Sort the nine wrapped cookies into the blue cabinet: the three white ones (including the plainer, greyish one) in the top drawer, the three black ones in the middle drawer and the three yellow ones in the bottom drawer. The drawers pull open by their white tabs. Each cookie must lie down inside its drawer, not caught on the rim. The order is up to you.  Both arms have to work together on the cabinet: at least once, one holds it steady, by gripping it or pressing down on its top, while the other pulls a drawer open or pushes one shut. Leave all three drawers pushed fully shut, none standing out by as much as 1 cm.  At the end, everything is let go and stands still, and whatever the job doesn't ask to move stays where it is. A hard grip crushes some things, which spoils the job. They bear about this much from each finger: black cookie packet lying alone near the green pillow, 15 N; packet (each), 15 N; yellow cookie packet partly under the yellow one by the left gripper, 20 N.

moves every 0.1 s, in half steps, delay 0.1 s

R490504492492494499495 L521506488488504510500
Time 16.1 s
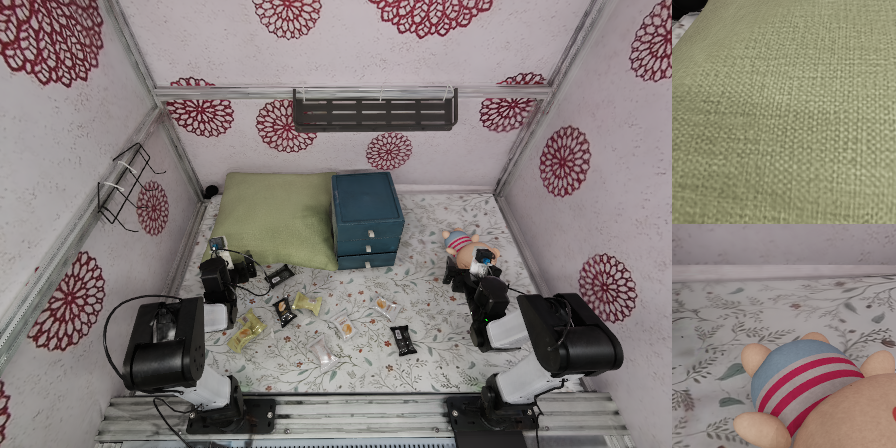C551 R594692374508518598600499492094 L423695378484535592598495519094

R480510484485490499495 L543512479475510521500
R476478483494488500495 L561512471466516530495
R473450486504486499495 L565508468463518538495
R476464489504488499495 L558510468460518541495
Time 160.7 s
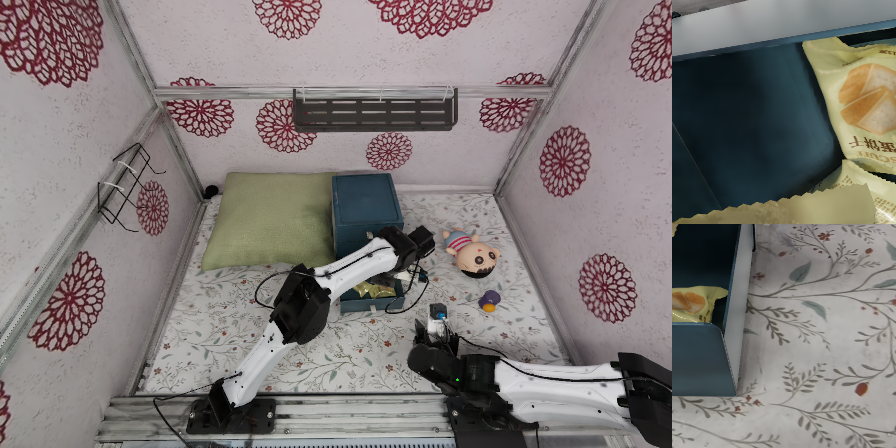C551 R558700331494546589600499508035 L530698367486590541477537410035

L507478509506500494500
L506482506504500495500
L503486503
L504486501
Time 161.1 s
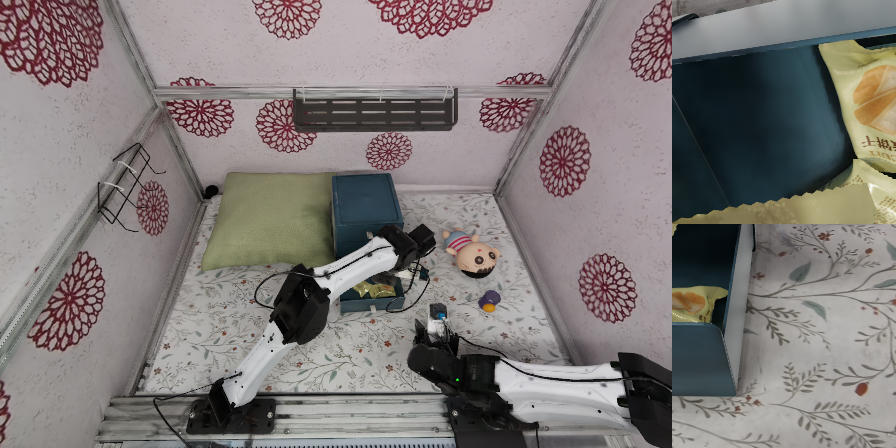C551 R558700331494546589600499508035 L531696368487590543478539411035

L502490501
L500492500
L500494500
L501494498
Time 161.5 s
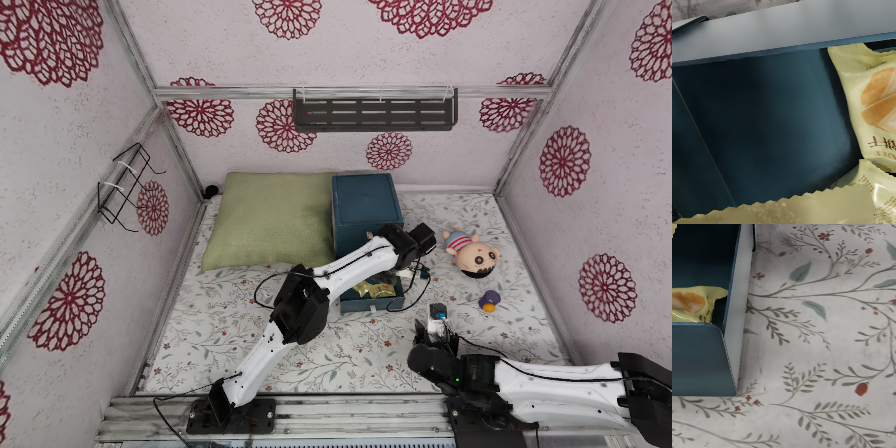C551 R558700331494546589600499508035 L531696368488589543478540411035

L501494498
L501494498
L500496500
L500496500
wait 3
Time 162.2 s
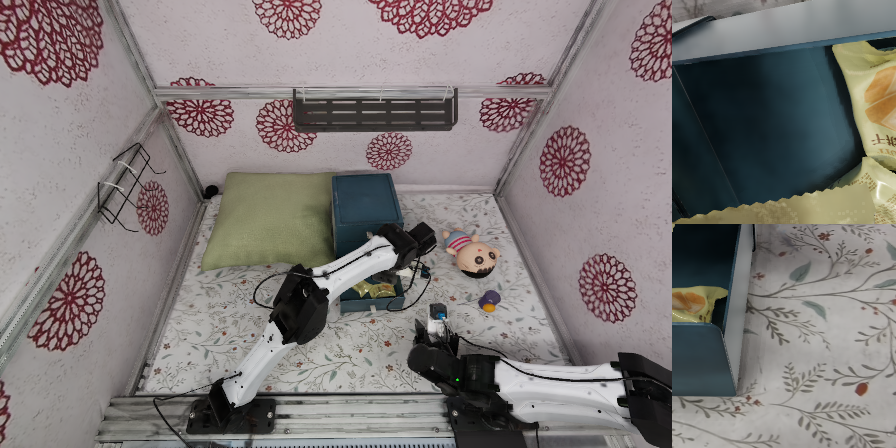C551 R558700331494546589600499508035 L531695368488589544478540411035

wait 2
L502526507497500501500
L503550514495498502500
L501574520493498508500
L499600525490498511500
L498616525486498514500
L494618521486498516500
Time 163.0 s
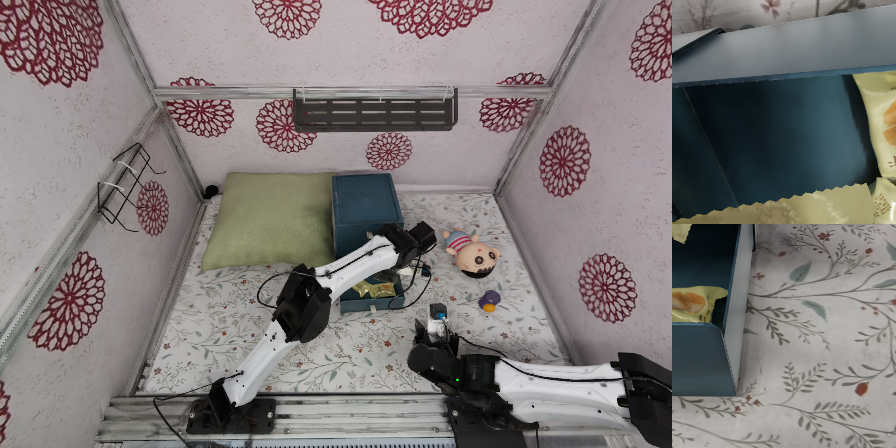C551 R558700331494546589600499508035 L532701371487590542479539410035

L495588513490498511500
L494560506493500508500
L493542502494500506514
L492540499494500506512
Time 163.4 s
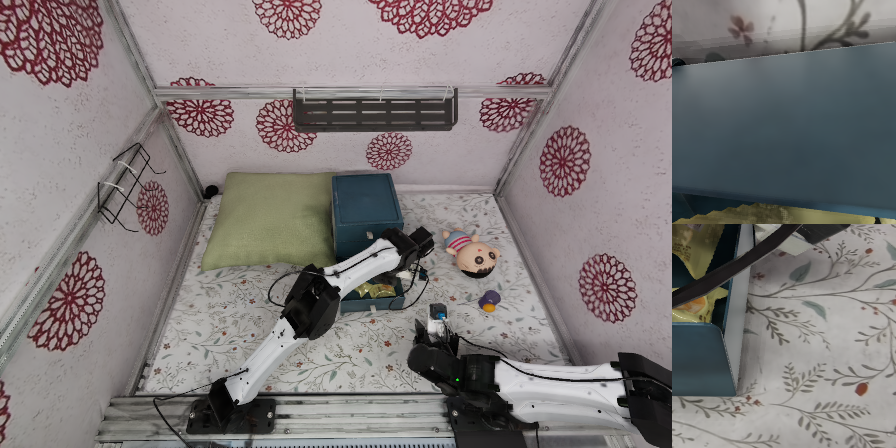C551 R558700331494546589600499508035 L532707373485590541479537410040

L492540499494500506506
L492540499494500506500
L492540499494500506500
L492538499494500506500
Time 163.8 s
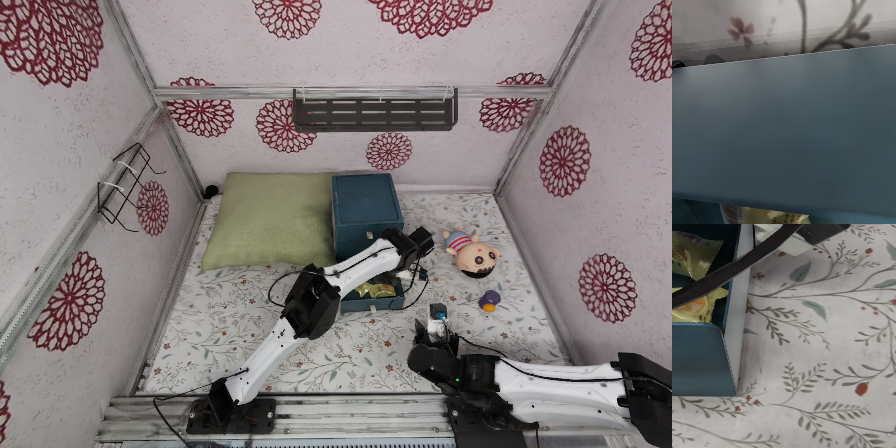C551 R558700331494546589600499508035 L532709373484591539478536409047

L494506492497500503500
L499468485503502497500
L509432482509502486500
L518400479514500478500
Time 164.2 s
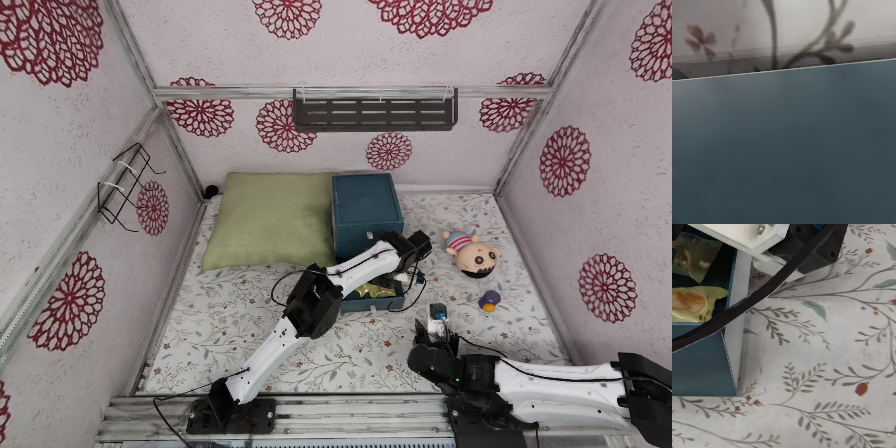C551 R558700331494546589600499508035 L530713372481591537477533408047

L536376481521494459500
L553372477525490447500
L558396474522484440500
L562418480518482438500
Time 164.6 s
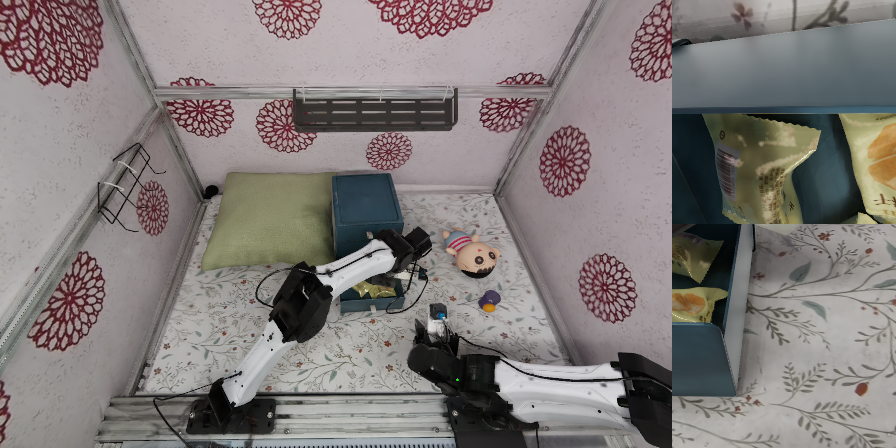C551 R558700331494546589600499508035 L534699368497590544488544411047

R470500506502500507500 L558432487512478436500
R441498515504500512500 L550432490510478438500
R441494515505502515500 L543432494507484450500
R431494520505502515500 L533412497507482450500
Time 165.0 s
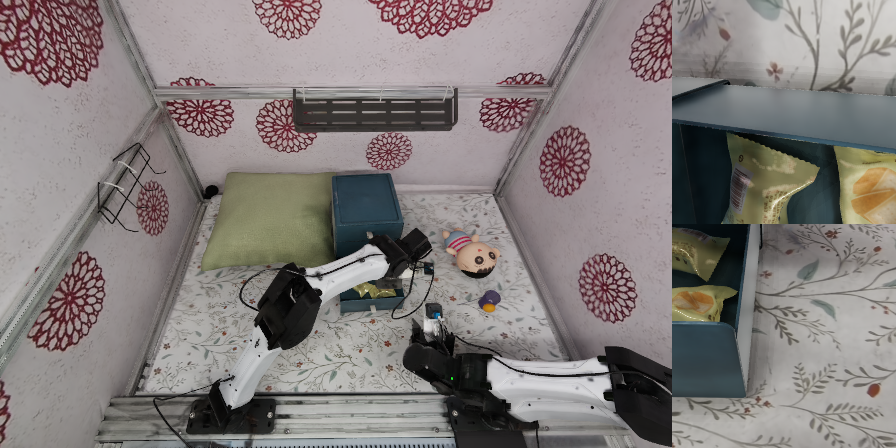C551 R554703332495547588600496507035 L537698366509588546504545411047

R425490524505502515500 L524398498504482448500
R413500522504502508500 L505386498501480449500
R414508514503502503500 L494376504499480451500
R413512505504500508500 L485372514500480453500
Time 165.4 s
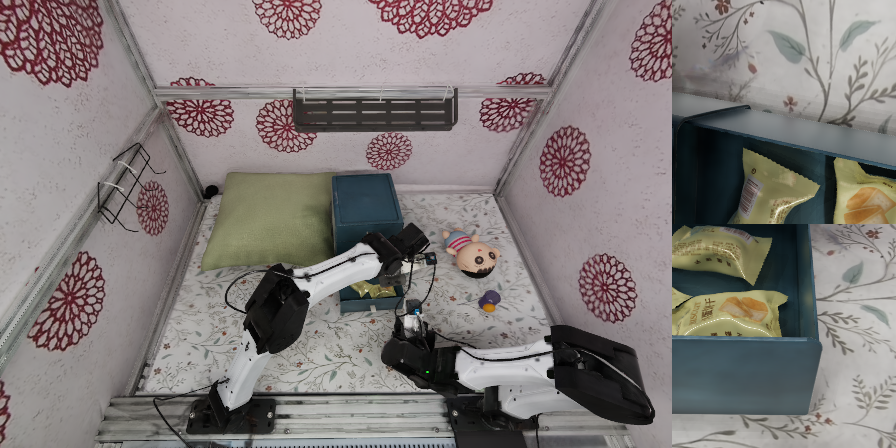C551 R541705335495547588600496507035 L538686366523586546522542412047

R411514500504500512500 L481378517498482459500
R434508500504500512500 L488404509499488468500
R452516517504502508500 L489402507499488468500
R464524534503504503500 L484390509500488466500
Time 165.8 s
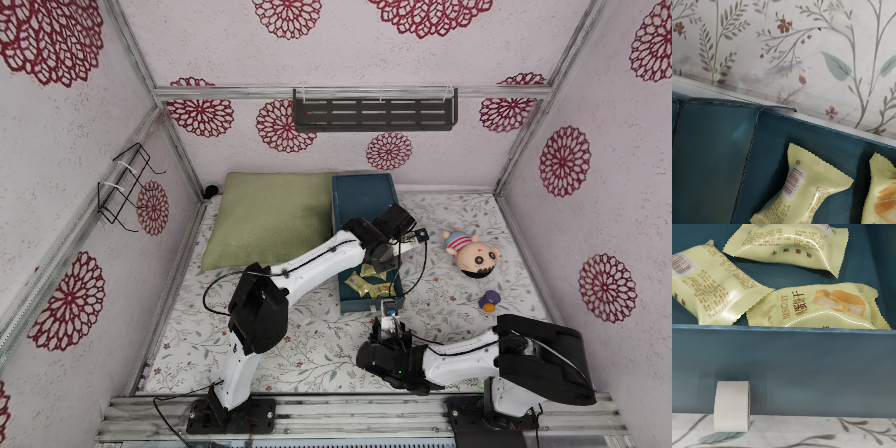C551 R532708335493547588600499509035 L535679369529584546532536413047

R474522531 L471378521499484461500
R482510521 L461370533500482460500
R487498506 L452382540498482463500
R489496502 L454398541497484467500
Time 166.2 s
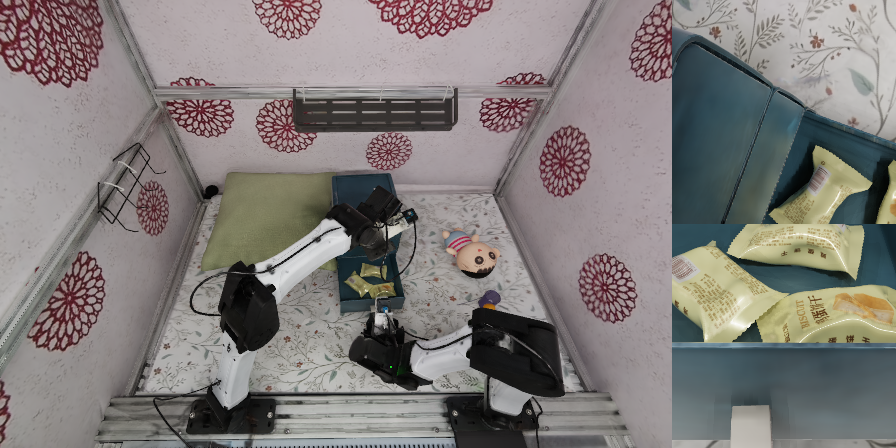C551 R530711339495546589600499506035 L529669376536581546545528415047

R491498501 L453414543497486473500
R493500502 L452422551498486476500
R494500500 L448428568504484478500
R496502501 L455446571500488481500
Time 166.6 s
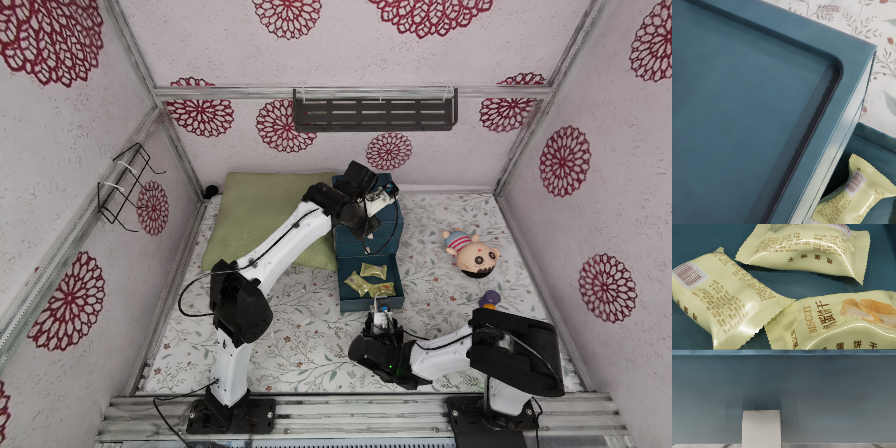C551 R529710340494545589600500507035 L520658385541577549555521420046

L480470544498494487500
R501504498 L490494533500498489500
L494508523501498490500
L498504516503500491500
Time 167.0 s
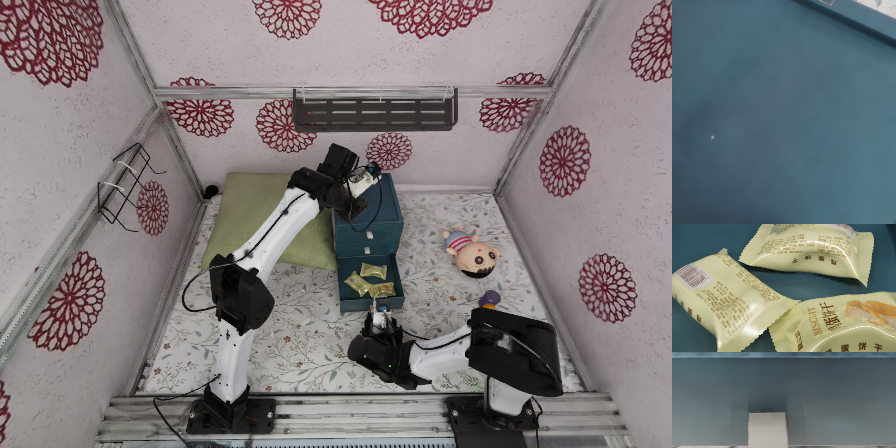C551 R529710340494545589600500507035 L515658393542577549559518422046

L502508513505500491500
L506504508507500492500
L508504503509500493500
L504506495506500496500
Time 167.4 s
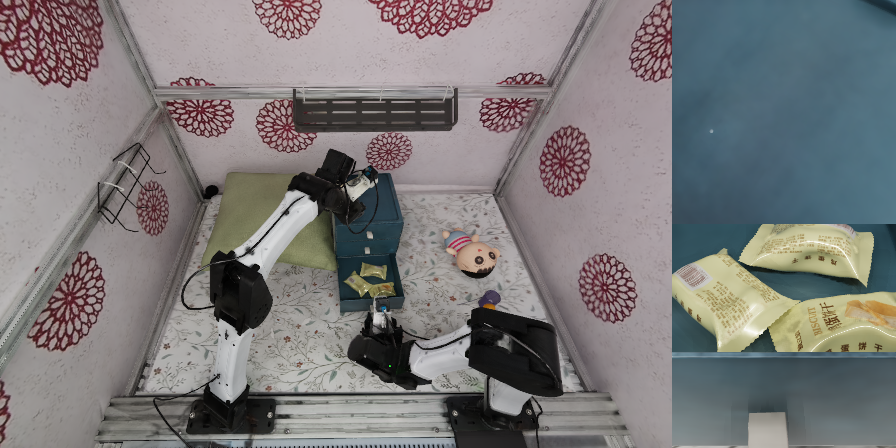C551 R529710340494545589600500507035 L515662395543575550560517422046

L501508492
L501514492
L498520489
L495526485494500504500
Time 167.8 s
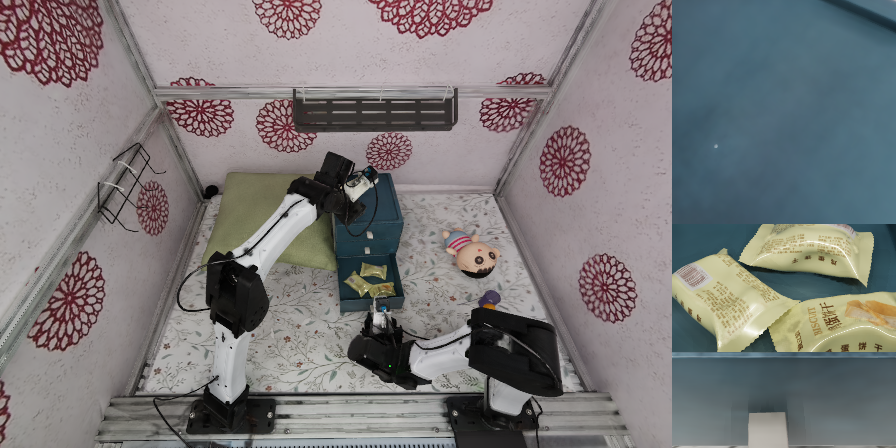C551 R529710340494545589600500507035 L515662396545572552561518423046

L493532483492500506500
L493536483489500507500
L493536483489500507500
L492536482489498507500
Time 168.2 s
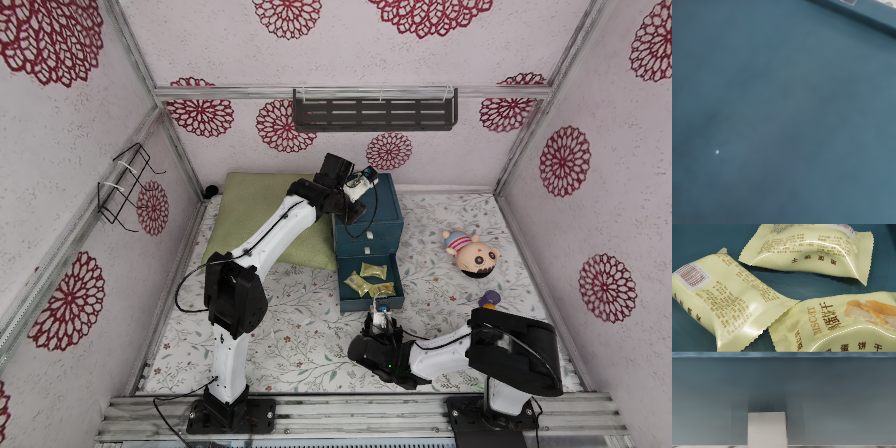C551 R529710340494545589600499507035 L515662396546571553561519423046

L492536480489498507500
L490536480488498509500
L490536480487498508500
L490536480487498508500
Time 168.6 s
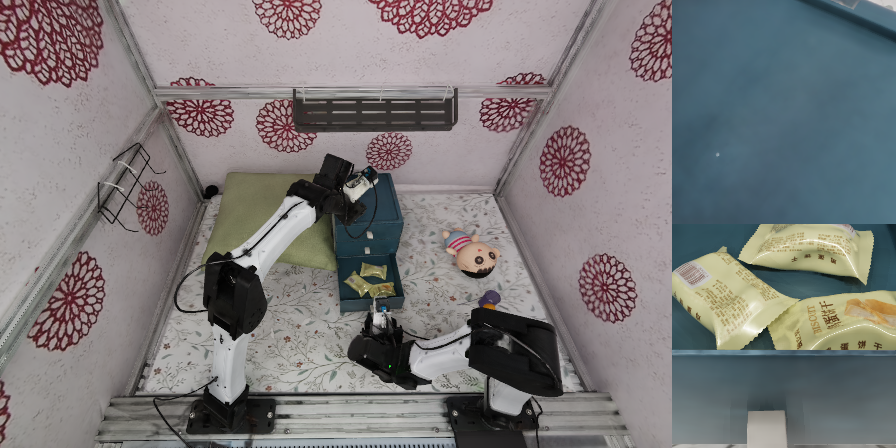C551 R529711340494545589600499507035 L515662396546571554561519423046

L492536482488500509500
L492534482488500509500
L491532484488500509500
L491532484488500509500
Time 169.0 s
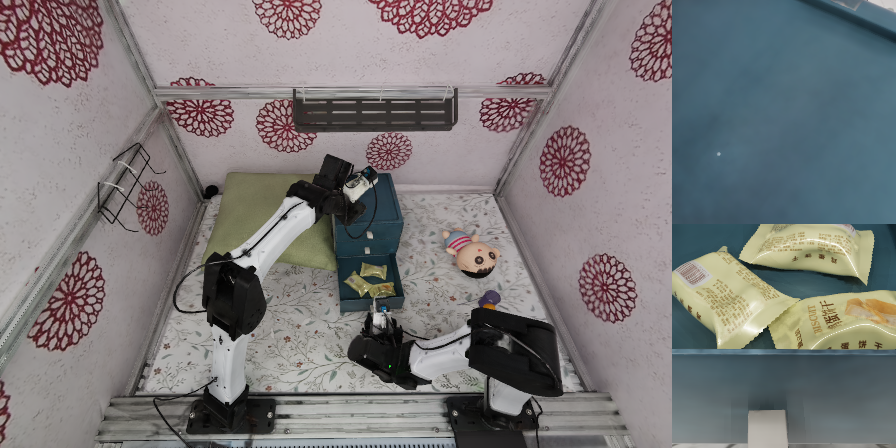C551 R529711340494546589600499507035 L515662396546570554562518423046

L491532484488500509500
L491532484488500509500
L491532484488500509500
L491532484488500509500
L491532484488500509500
L491532484488500509500
L491532484488500509500
R491498518499498504500 L491528484488500509500
R482496534499496510500 L491524484488500509500
R480494555500496511500 L491526484488500509500
R481496570502498507500 L491526484488500509500
R480496578 L491524484488500509500
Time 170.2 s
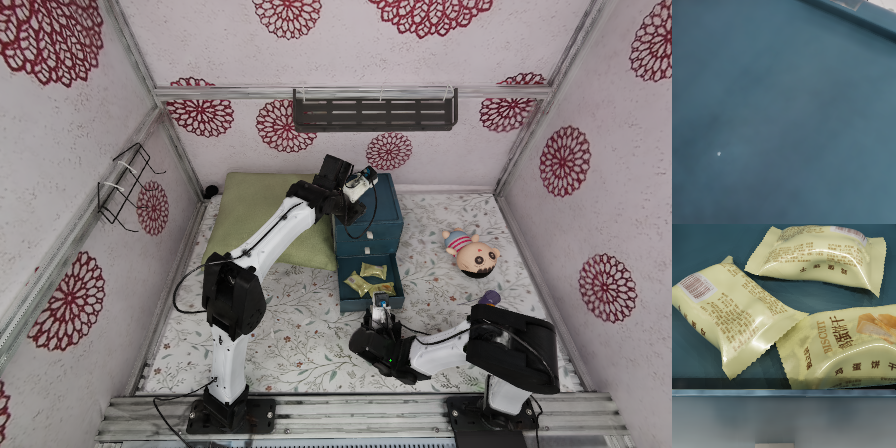C551 R528711345493547588600501507035 L515662396546570554562518423046

R475492582501494503500 L491526484488500509500
R473488586503494503500 L491526484488500509500
R475486589503494503500 L491524484488500509500
R475488589505494504500 L491524484488500509500
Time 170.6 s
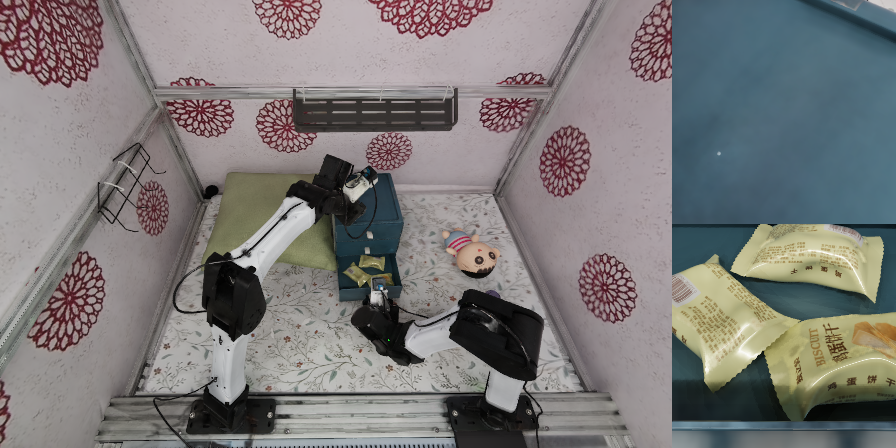C551 R528713358494548587600499507035 L515662396546570554562518423046

R476488589503496503500 L491524484488500509500
R477488587505496504500 L490524486488500509500
R479488582505496504500 L492524487488500509500
R481488565505496504500 L492524487488500509500
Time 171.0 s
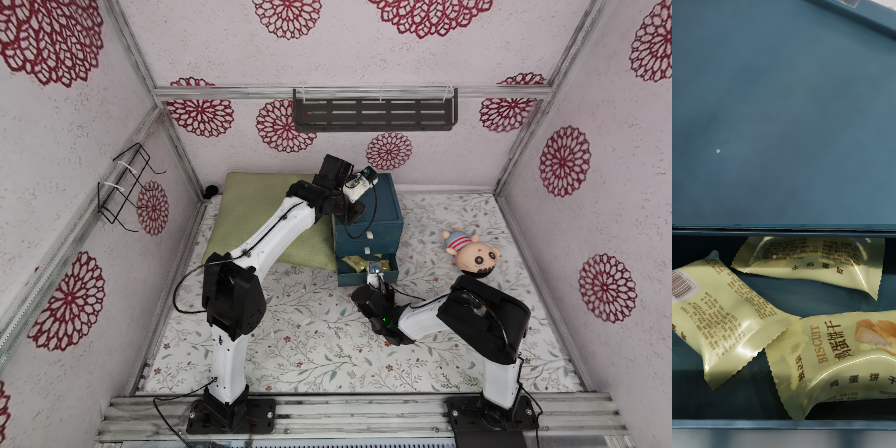C551 R527713370495549587600498507035 L515662395546571553562518423046

R484488556505496504500 L494524487489500507500
R486488550505498504500 L493524489491500507500
R486486550504498506500 L494524492492502506500
R488486547506500506500 L496524492492502506500
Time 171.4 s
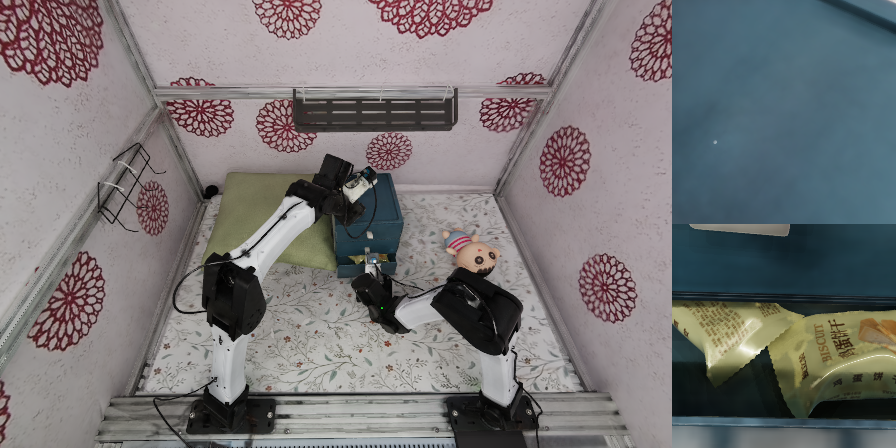C551 R526713375494549587600497508035 L515662395546572553562517423046

R489488536504498506500 L496524492492502506500
R490488533505500504500 L496524492492502506500
R492488533505500504500 L496524492494502506500
R493488536507502505500 L496522494494502506500
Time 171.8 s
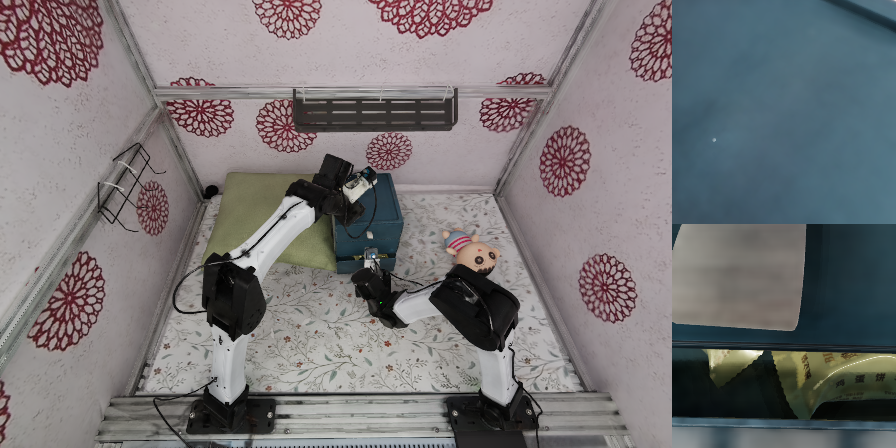C551 R525713378494549587600498508035 L515662395545572553562517423046

R495488537505502504500 L496522494494502506500
R494488534505502504500 L496522492494502506500
R494488530505502504500 L496524494494502506500
R496490524505500504500 L496522494494502506500
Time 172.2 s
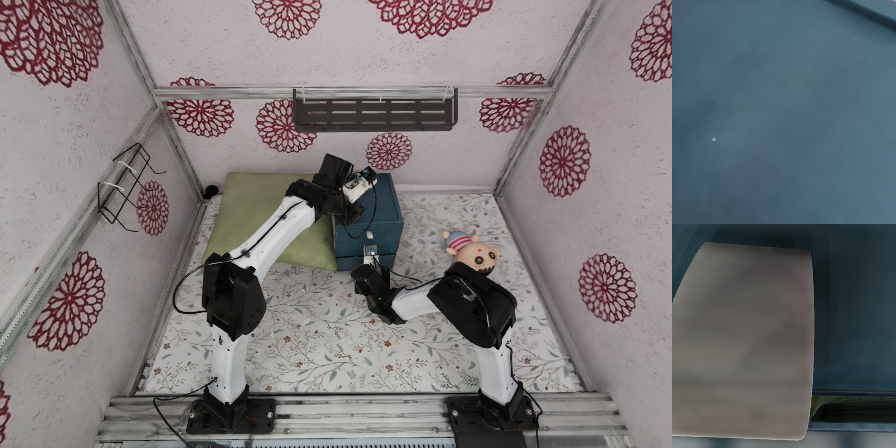C551 R525712381495548587600498508035 L515662395545572553562517423046

R497492520505500504500 L496522494494502506500
R498494518 L498522495494502506500
R498492518504502506500 L498524495494502506500
R498492518504502506500 L498522495494502504500
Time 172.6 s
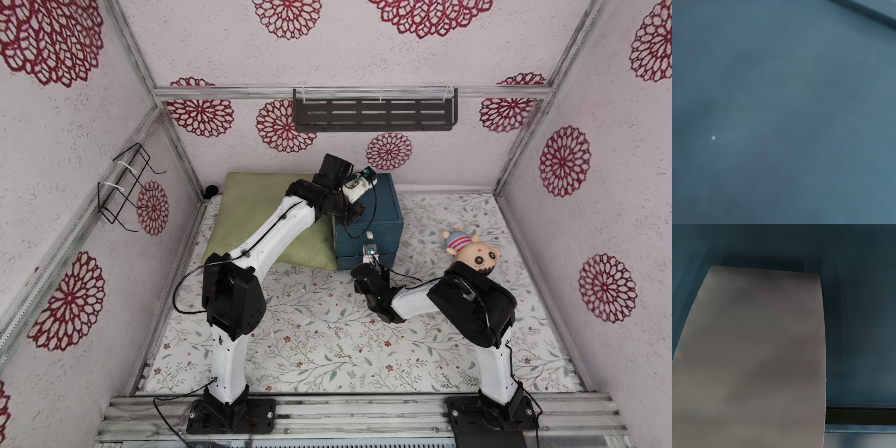C551 R525713381494548587600497508035 L514662395545572552562517423046

R496490516504500506500 L498522495494502504500
R495490513505500504500 L498522495494502504500
R495492507 L498522495494500504500
R494494504 L498522495494502504500
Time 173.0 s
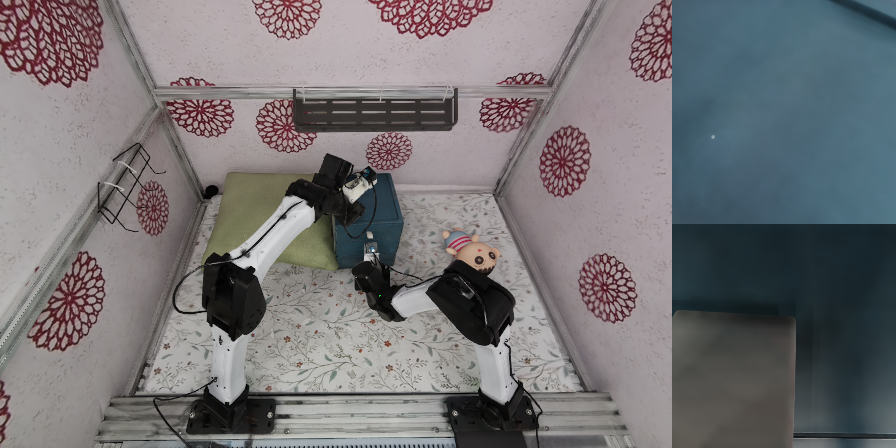C551 R525712383494547588600499507035 L514662395545572552562517423046

R497496501 L498524495494502504500
R497496501 L498522495494502504500
R497496501 L498522495494502504500
R497496501 L498522495494502504500
R497496501 L498522495494502504500
R497496501 L498522495494502504500
R499496502 L498522495494502504500
L498522495494502504500
R499496502 L498522495494502504500
L498522495494502504500
R502496482 L494512487489502507500
R507494462502504501500 L488500479484502509500
R518490445500504500516 L488474481488502509511
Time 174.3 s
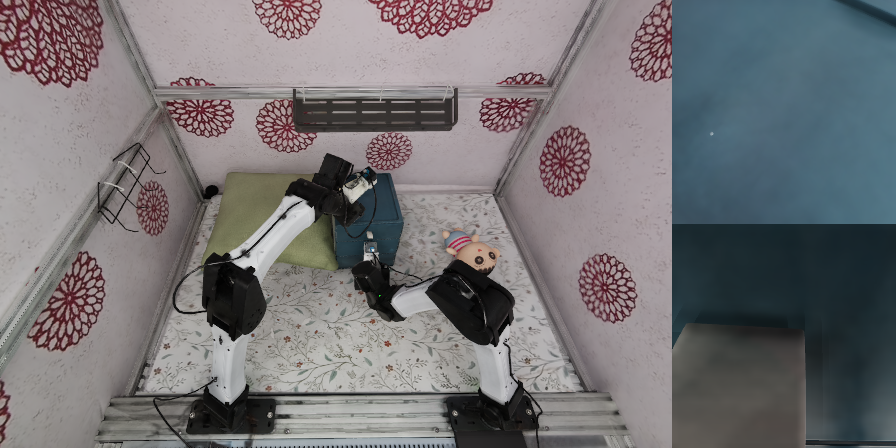C551 R525712383494546589600499507035 L514662393544575550561516423046

R526490427499502497516 L490450488495502502511
R527488442498502499509 L495448496503502499506
R532480452497504501522 L495436496511502493519
R536480458497504501521 L496422499519502490519
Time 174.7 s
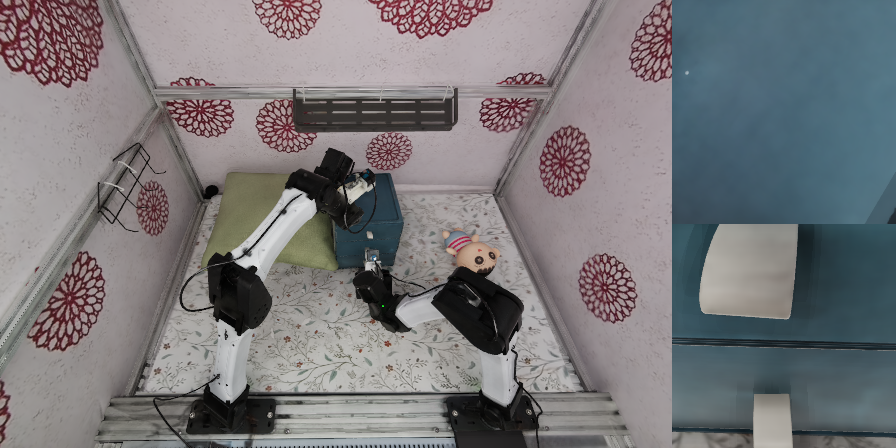C551 R526710375493545589600499508062 L511663389538583541560512421066

R540482453496504499510 L497412501522502487509
R534490459495504496500 L503400514530502481500
R538488454493502495521 L495382507533500480518
R547486445493502495521 L486368497533500478518
